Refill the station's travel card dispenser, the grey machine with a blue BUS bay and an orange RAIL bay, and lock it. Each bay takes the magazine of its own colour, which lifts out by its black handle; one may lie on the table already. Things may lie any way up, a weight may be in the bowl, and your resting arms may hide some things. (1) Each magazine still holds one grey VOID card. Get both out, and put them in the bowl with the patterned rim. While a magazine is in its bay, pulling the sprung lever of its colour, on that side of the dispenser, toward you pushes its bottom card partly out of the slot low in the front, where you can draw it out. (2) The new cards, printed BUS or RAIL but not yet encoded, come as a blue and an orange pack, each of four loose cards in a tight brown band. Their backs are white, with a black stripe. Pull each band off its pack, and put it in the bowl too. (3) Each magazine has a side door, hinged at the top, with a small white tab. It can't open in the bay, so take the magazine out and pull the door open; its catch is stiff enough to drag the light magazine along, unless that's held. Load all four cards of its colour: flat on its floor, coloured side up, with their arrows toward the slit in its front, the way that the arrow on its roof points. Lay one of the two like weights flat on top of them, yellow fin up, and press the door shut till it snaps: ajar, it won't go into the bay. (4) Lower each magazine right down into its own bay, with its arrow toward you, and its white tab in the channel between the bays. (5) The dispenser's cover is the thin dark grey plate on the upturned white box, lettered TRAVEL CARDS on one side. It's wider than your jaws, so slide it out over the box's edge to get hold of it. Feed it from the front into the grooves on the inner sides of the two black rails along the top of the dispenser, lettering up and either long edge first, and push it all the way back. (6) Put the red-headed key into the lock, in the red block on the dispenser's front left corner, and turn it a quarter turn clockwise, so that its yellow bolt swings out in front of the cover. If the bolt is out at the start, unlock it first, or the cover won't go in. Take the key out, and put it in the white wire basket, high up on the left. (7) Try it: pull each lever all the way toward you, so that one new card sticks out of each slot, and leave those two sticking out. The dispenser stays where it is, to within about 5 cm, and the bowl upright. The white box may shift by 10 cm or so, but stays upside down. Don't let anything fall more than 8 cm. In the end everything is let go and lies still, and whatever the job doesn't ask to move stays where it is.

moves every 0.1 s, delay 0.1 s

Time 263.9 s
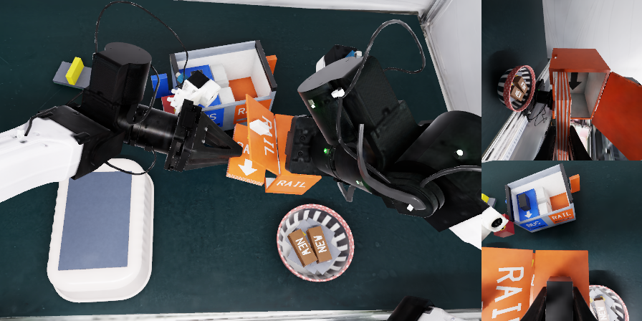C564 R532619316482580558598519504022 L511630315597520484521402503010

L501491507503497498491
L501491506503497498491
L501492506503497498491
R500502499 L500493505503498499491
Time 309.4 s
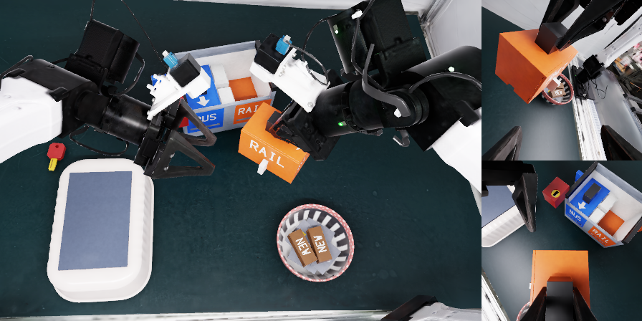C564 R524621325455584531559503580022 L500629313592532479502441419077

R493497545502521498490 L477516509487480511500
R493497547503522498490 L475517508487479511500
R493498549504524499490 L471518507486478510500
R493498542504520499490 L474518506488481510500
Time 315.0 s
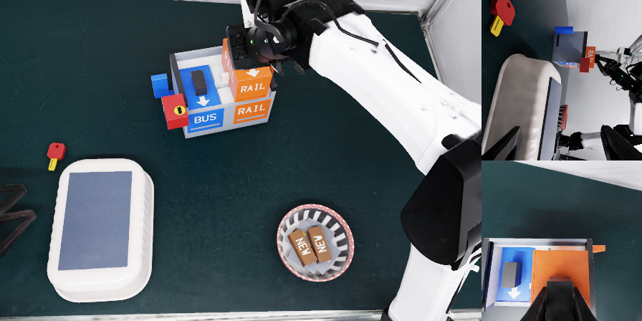C564 R517635367484581556596501527022 L430654302574521564516402515077

R503502513
R501502514
R501501514
R500500511
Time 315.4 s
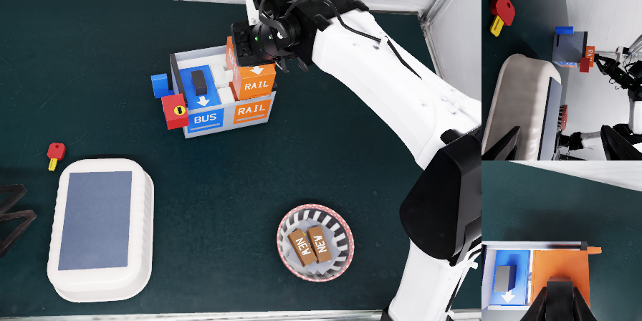C564 R518635370484582556596501527022 L430654302574521564516402515077

R500499509
R500502508
R500506508
R499508507
R499511507
R499514507
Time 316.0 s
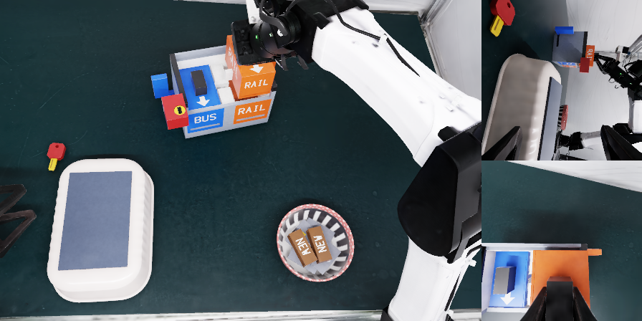C564 R518636370484582555596501527022 L430654302574521564516402515077

R499515507
R499515507
R499514507
R498516507
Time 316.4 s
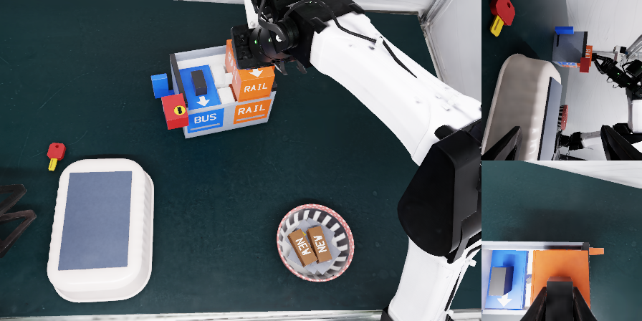C564 R518638370484582555596501527022 L430654302574521564516402515077

R498517507
R497520506
R500500500500500500490
hold
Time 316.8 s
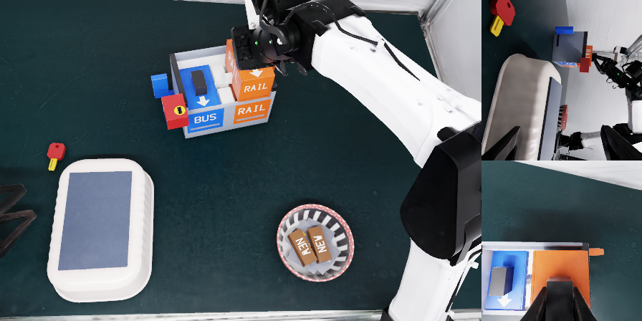C564 R518638370483581556596501527022 L430654302574521564516402515077

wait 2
R497495500
R495490501500500499490
R494489499
R494490499
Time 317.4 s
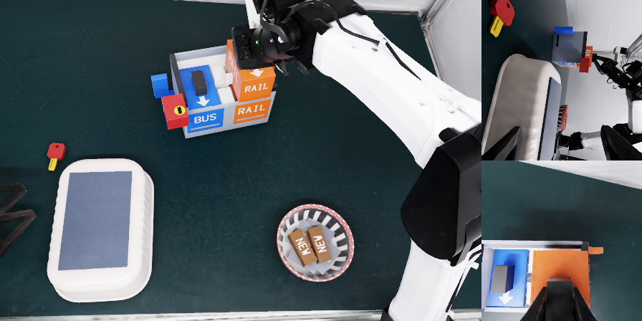C564 R518636369483581556596501527022 L430654302574521564515402514077

R493495496
R493496496
R495495498
R498494501
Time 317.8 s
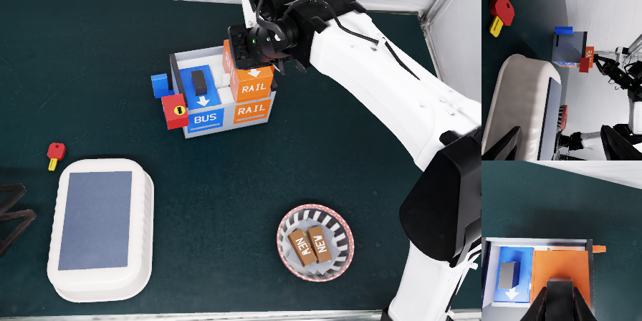C564 R516636367483582554596501528022 L430654302574521564515402514077

R499494502502502499490
R500494503502502499490
R499494503502502499490
R498493503
